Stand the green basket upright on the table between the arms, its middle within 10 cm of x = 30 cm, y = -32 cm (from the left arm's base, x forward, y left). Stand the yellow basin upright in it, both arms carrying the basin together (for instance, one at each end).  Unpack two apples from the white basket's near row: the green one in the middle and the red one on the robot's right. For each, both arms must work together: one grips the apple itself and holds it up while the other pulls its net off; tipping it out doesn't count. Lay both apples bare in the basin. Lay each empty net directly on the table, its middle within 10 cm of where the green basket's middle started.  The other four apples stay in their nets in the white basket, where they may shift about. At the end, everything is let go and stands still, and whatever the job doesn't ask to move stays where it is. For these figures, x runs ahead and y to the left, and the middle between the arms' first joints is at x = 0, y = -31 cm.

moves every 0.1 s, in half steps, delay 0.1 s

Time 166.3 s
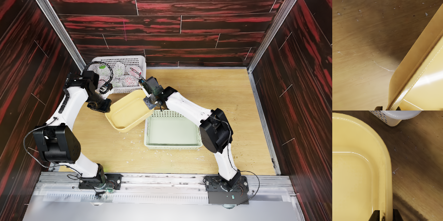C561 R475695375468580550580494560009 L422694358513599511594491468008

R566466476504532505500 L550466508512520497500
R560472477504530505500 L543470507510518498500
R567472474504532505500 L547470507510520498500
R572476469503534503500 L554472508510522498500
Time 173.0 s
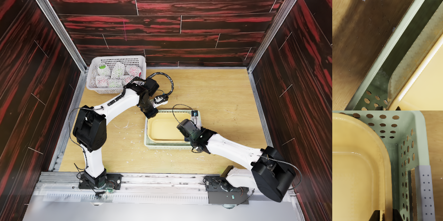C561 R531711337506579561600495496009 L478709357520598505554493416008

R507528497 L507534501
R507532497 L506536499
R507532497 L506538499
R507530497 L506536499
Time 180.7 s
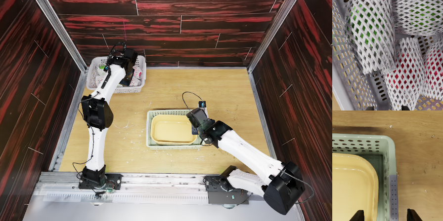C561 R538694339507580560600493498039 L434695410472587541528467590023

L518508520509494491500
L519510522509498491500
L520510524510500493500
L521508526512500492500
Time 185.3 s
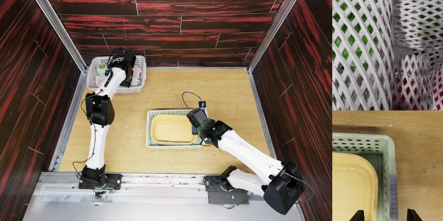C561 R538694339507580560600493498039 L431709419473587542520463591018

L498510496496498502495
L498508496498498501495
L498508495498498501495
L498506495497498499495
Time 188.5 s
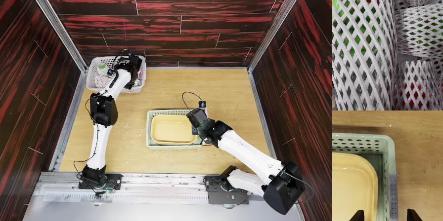C561 R538694339507580560600493498039 L429709417456580541528469591000

L502444528522502514500
L504444529521502512500
L504444529523502512500
L502446528522502510500
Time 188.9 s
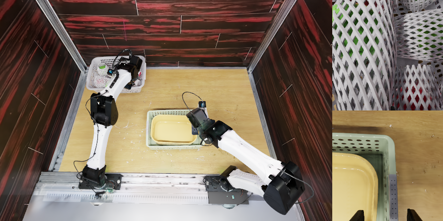C561 R538694339507580560600493498039 L428708417453578541530470591000

L504450527520502506500
L507456519517500503500
L506462513512500501500
L506466508510500498500
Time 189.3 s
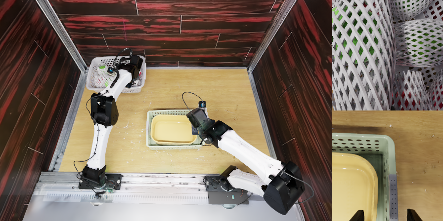C561 R538694339507580560600493498039 L428706419449573545532467589000

L503472507507500497500
L501482502
L502484499
L500484500
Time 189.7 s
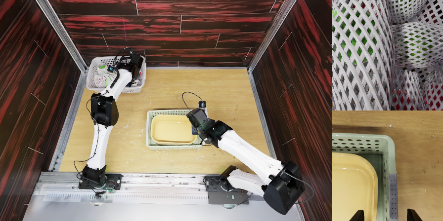C561 R538694339507580560600493498039 L428704420449572547532465588000

L502486499
L500490500
L501496497
hold
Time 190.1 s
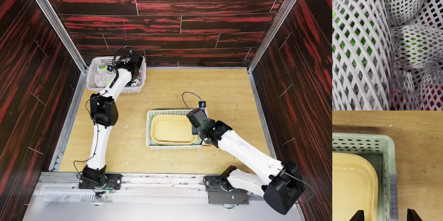C561 R538694339507580560600493498039 L428702420450572548532463587000

L501506497
L501506497
L501506497
L499506498
L501506497
L501506497
L502506499
L499506498
L500504500
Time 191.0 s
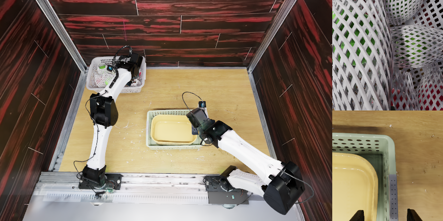C561 R538694339507580560600493498039 L428701420450572548532463587000

L500504500
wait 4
L502510495495502494500
L502514490492502486500
L505518487490504483500
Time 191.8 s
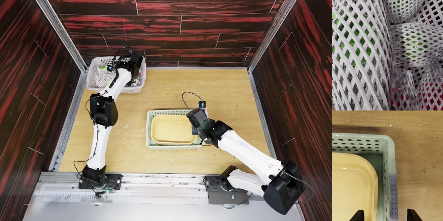C561 R538694339507580560600493498039 L429702420451573548531464588000

L504518485488504479500
L499518483488502479500
L497514484490502478500
L497510484492502482500
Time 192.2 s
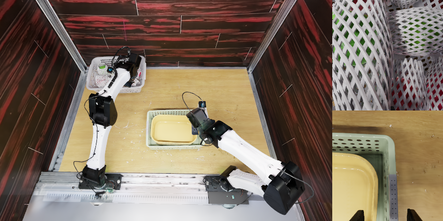C561 R538694339507580560600493498039 L430705418459580545530465589000

L499506489494502487500
L499504494497502493500
L498504496
L498504496
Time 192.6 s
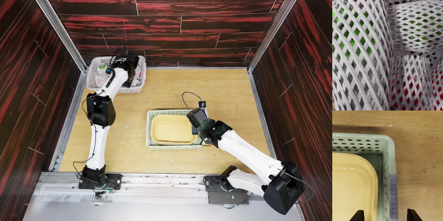C561 R538694339507580560600493498039 L430706417464583543529466589000

L497504497
L497504497
L496502495498500496520
L494502496499498498520
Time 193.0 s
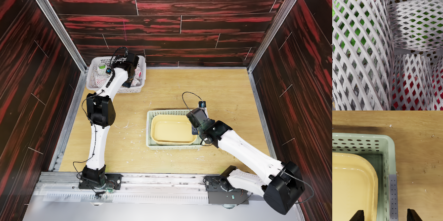C561 R538694339507580560600493498039 L431706417465583543529466590003

L496500500500498500515
hold
hold
hold
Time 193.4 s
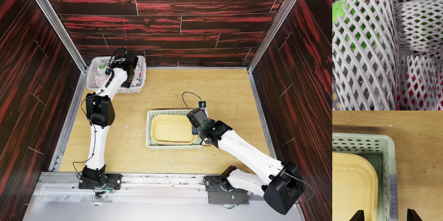C561 R538694339507580560600493498039 L430707416466584542528467590020

hold
hold
hold
hold
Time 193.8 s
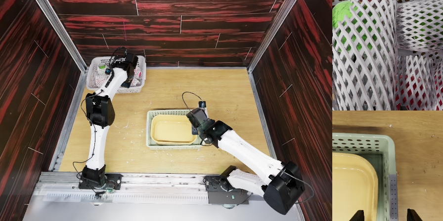C561 R538694339507580560600493498039 L430706417466584542528466590020

hold
L499506498
L499506498
L499506498
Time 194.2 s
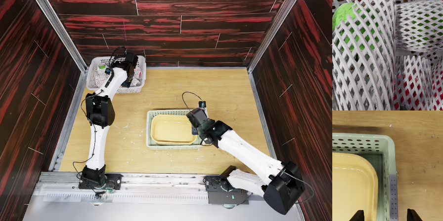C561 R538694339507580560600493498039 L430706417466584543528466590020

L499506498
L499506498
L499506498
L499506498
L499506498
L498512501498498496500
L499518503500494491500
L501518502500496491500
L502522504500494487500
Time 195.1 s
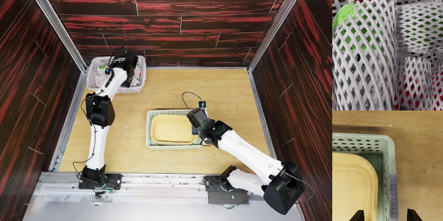C561 R538694339507580560600493498039 L430706417465583543526465590020

L501524506501494484500
L502518508501494484500
L502518505500496487500
L504512505499498489500
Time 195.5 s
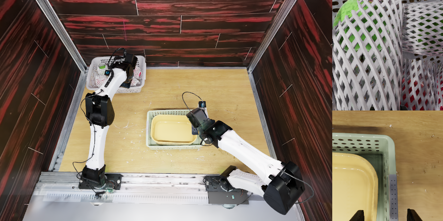C561 R538694339507580560600493498039 L429708417466584542522464591020

L506512504500500491500
L506512504498502492500
L506512504498502492500
L503510503499502494500
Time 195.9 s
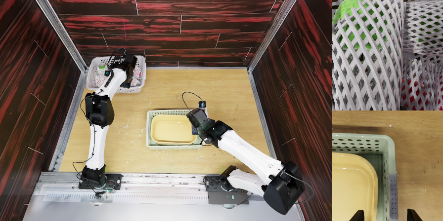C561 R538694339507580560600493498039 L429708417468585542521463591020

L502508504498500496495
L501508502499500498495
L502506499498500501495
L500506500498500501495
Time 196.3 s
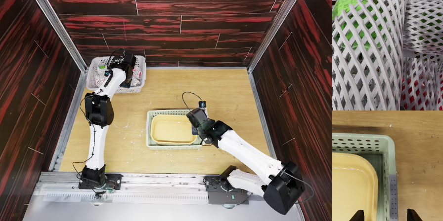C561 R538694339507580560600493498039 L430709417470586542520462590015

L500506500498500501495
L500504500498500501495
L500502500498500501495
L499502498498500501495
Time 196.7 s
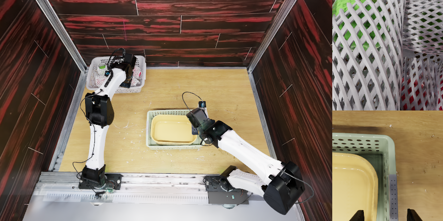C561 R538694339507580560600493498039 L430709418470585542520462590009

L500506496498500501495
L502510495497502499495
L504510494
L505512491
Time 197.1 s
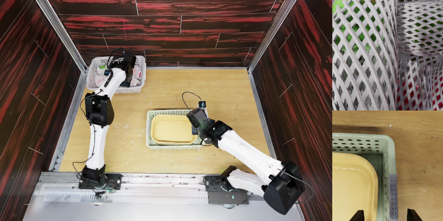C561 R538694339507580560600493498039 L429708419469584544520461590004

L505512491
L503510492495500498508
L503510492
L503508492
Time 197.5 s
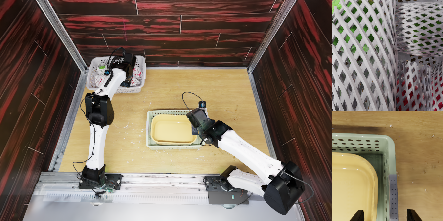C561 R538694339507580560600493498039 L429708419468584544521461590004

L504510494
L504508494
L502508495
L504508494
L504508494
L502508495
L502508495
L503508497
L501508497
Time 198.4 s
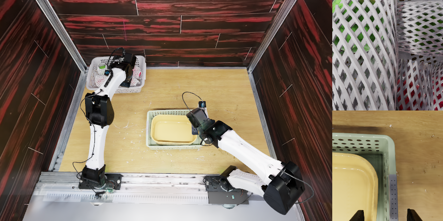C561 R538694339507580560600493498039 L429708418469585543520461590004

L501506497
L501506497
L501506497
L501506497
L501506497
L499506498
L499506498
L499506498
L499506498
L499506498
L499504498
L499504498
L499504498
L498500501505500511490
L496494502510500522496
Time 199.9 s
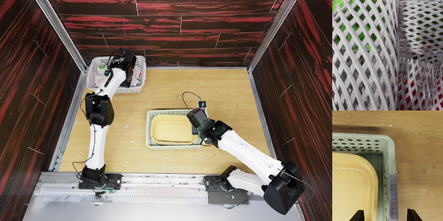C561 R538694339507580560600493498039 L430708418469585543520462590004

L493484503515500533497
L486474508517500536497
L482460513518498540497
L479452516521498545497
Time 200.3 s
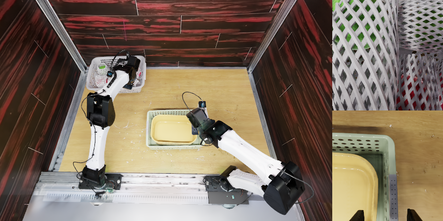C561 R538694339507580560600493498039 L431709417463581546524461589004

L474440521523498551497
L475430522527498554497
L476412529529498555497
L476396533531500554497
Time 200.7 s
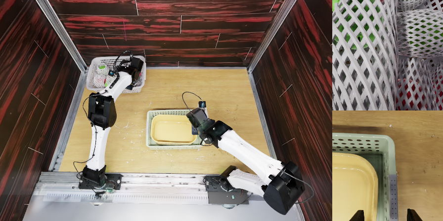C561 R538694339507580560600493498039 L430707417454575548529462588004

L478380534532502551497
L478360534533504553497
L479340532533506549497
L478344530534502540497
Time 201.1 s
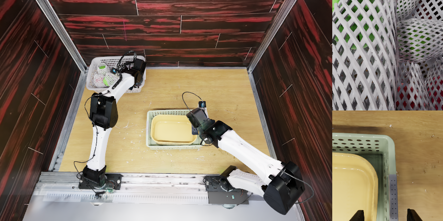C561 R538694339507580560600493498039 L430705418446566551540466585004

L481350526536498530497
L485354525538496525497
L487356524538494520497
L486358522540494519497
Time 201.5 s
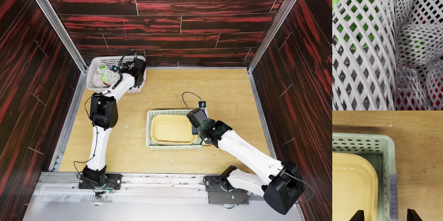C561 R538694339507580560600493498039 L429703419442562553547472584004

L488334521538500525497
L489338518536498521497
L486356513534496517497
L491362500526504519497
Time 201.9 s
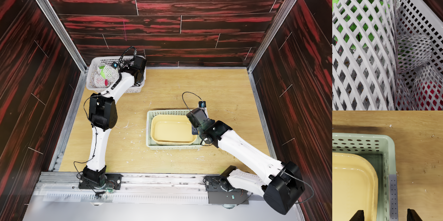C561 R538694339507580560600493498039 L430695420441557558551470581004

L499362487520512524497
R493496508501486506500 L515368465514524526497
R483490516502470510500 L530372451516530526498
R475486522505458515500 L540394442515534524498
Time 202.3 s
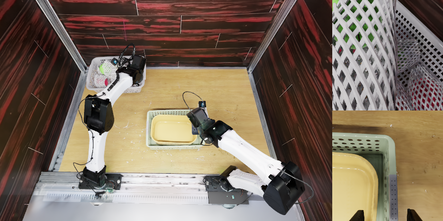C561 R538694339505580560600494500039 L432688416444554563562477575004

R466484522508448518500 L546410446516536521497
R459486521513442518500 L547424450517536518498
R455488521516440517500 L547428450516538517497
R452484520521438517500 L547426450518540516498
